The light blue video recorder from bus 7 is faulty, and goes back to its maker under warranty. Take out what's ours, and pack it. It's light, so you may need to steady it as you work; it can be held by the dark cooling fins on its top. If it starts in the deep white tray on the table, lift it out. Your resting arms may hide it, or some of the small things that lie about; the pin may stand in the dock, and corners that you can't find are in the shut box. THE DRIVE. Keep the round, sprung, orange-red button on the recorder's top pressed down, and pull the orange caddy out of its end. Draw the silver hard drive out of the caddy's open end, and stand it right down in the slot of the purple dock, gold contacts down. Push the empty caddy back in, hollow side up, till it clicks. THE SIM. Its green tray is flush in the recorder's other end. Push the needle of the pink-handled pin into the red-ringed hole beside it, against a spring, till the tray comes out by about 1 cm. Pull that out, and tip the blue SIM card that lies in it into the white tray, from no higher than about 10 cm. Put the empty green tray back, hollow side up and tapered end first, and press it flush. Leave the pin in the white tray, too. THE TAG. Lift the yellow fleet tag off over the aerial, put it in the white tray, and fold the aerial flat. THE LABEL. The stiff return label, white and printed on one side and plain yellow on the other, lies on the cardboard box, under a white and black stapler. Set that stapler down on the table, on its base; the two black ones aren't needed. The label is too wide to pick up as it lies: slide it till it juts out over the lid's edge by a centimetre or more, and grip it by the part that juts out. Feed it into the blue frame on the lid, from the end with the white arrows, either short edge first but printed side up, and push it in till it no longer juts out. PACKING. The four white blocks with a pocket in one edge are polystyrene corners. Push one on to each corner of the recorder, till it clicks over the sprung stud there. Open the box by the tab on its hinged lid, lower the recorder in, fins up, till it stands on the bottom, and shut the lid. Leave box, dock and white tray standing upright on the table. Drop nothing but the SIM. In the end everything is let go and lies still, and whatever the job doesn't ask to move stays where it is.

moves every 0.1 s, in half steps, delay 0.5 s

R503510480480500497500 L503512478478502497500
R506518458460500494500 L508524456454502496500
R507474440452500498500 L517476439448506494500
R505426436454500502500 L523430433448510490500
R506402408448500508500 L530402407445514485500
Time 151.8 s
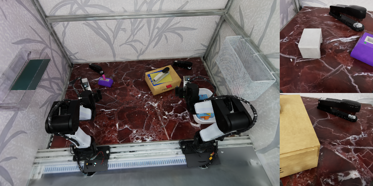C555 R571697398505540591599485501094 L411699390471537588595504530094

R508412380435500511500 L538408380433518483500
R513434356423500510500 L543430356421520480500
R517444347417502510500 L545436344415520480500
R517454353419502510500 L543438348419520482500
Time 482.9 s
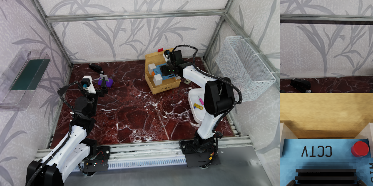C555 R540680422479569569595496532064 L438645374503484599600498497089

R500492502
hold
hold
R502502496
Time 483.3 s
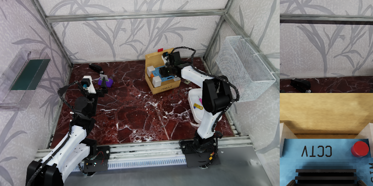C555 R538685422477572566594499535064 L438645374503484599600498497089

R502502496
R502502496
R502502496
R502502496
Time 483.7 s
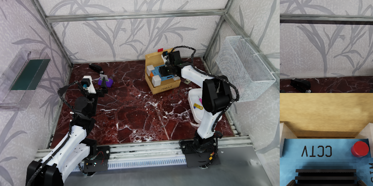C555 R538684423476571566594499535064 L438645374503484599600498497089

R502502498
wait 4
R500500500504500500490
R498502498
R498506498
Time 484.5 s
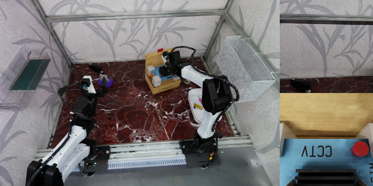C555 R538684422476571566594499535064 L438645374503484599600498497089

R498510498506500502490
R498514498
R498518498
R498516498
R498516500
R498520500
R498524498
R498528498
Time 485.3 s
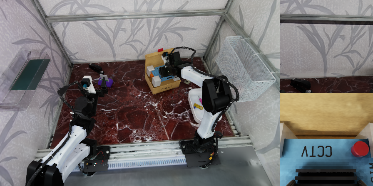C555 R538685422476571566594499535064 L438645374503484599600498497089

R498530498
R498532498
R498534498
R498538498
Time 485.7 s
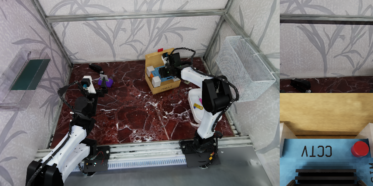C555 R538686422476570567594499535064 L438645374503484599600498497089

R498538498
R498542498
R498540498
R498538498
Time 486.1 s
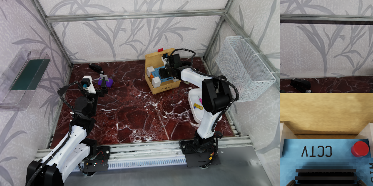C555 R538687422476569568594499534064 L438645374503484599600498497089

R498540498
R498540498
R498540498
R498540498
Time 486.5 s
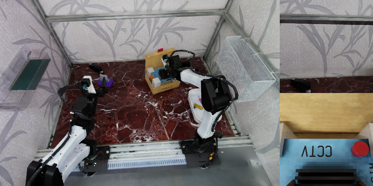C555 R538690422476569568594499534064 L438645374503484599600498497089

R498540498
R498538496
R498538496
R498540496
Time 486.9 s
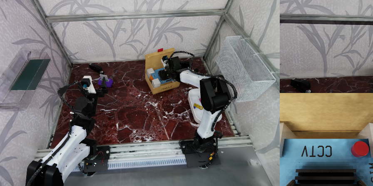C555 R538693423476569568594499534064 L438645374503484599600498497089

R498538496
R498540496
R498540496
R498538496
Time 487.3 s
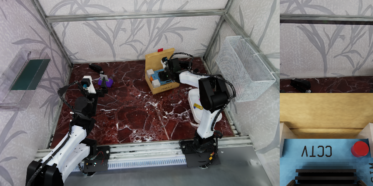C555 R538695423476569568594499534064 L438645374503484599600498497089

R498540494
R498540494
R498538494
R498534494
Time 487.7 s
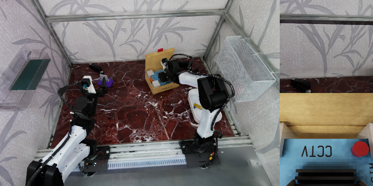C555 R538698423476569568594499534064 L438645374503484599600498497089

R498528494
R498524494
R498524494
R498524494
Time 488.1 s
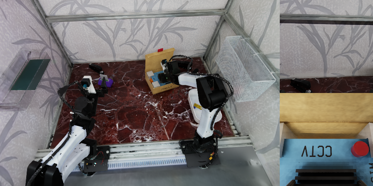C555 R538700423476569568594499534064 L438645374503484599600498497089

R498524494
R498520494
R500512496
R500508496
R500508496
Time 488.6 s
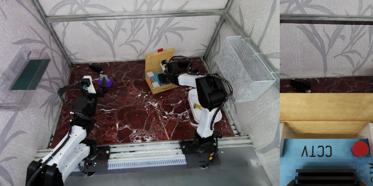C555 R538701423476569568594499534064 L438645374503484599600498497089

R500508494
R502508496
R502508496
R500508496
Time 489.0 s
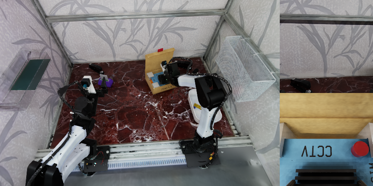C555 R538703423476569569594499534064 L438645374503484599600498497089

R500508494
R500508496
R502508496
R502508496
R502508496
R500508496
R500508496
R500508496
R500508496
R500506496
R502504498
R504500498500500500490
R502500498500500500514
R500500498500500500514
R500500498500500500513
hold
R502502496
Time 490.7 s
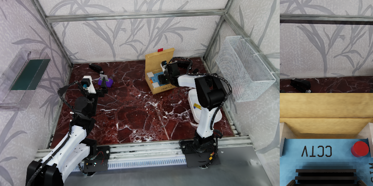C555 R538703423476568569594499534064 L438645374503484599600498497089

R502504494
R505514486490500498500
R507524476484500495500
R522498465478508495500
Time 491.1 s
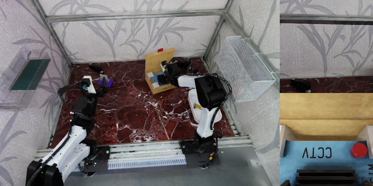C555 R537702424475567570594499534077 L438645374503484599600498497089

R532468455476516495500
R541416436474538495495
R546370422478560495495
R515344441492582494491
R480348455502596490493
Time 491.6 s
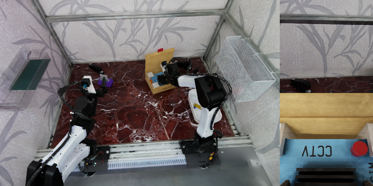C555 R538704422476569568594500534077 L438645374503484599600498497089

R447386475517600489491
R441422487527602483494
R426456496545592480492
R412456506563580481495
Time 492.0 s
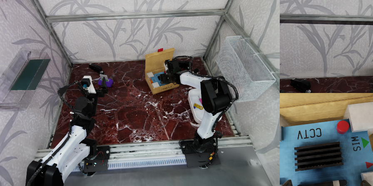C555 R541689415490575565599502513070 L438645374503484599600498497089

R409458518573560481495
R410454532577544484500
R474470549561536481500
R523480565547530478500
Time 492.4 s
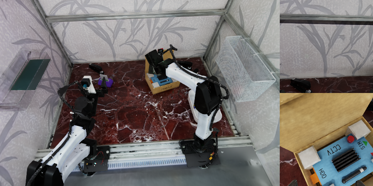C555 R519673416517566573597503475059 L438645374503484599600498497089

R559480561531526479500
R566480553521522483500
R549484530511516484500
R528488509507510484500
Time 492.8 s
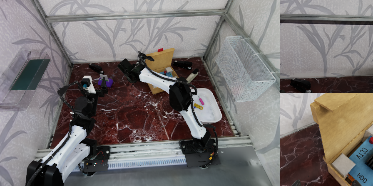C555 R498675420534541585591508459054 L438645374503484599600498497089

R516494499503508484500
R512496493501508486500
R512494493501508486500
R510494492501506488500
